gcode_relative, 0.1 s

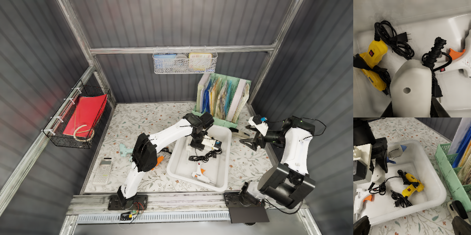R 240 -304 267, 49 69 -53, 82 -58 0, 93. L 247 -103 140, -2 -30 -95, -89 44 -12, 39. Camera -150 33 875, 64 0 -77, -2 -100 -2

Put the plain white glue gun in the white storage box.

T2 G91 G1 X-0.1 Y1.4 Z-14.7 A0.3 B0.3 C0.3 S0.0
